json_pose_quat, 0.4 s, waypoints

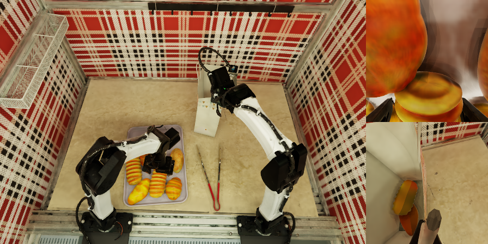R 451 -156 261, 67 -19 -72, -28 -96 0, 2. L 203 115 25, -17 3 -98, -10 -99 -1, 79. Camera -125 15 970, 53 0 -85, 2 -100 1
{"right": {"position": [0.451, -0.156, 0.261], "rotation": [0.053, 0.918, -0.130, 0.371], "gripper": 0.002}, "left": {"position": [0.203, 0.115, 0.025], "rotation": [0.010, -0.995, 0.051, 0.088], "gripper": 0.079}}

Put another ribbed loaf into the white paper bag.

{"right": {"gripper": 0.000}, "left": {"position": [0.201, 0.114, 0.021], "rotation": [0.011, -0.995, 0.056, 0.087], "gripper": 0.061}}
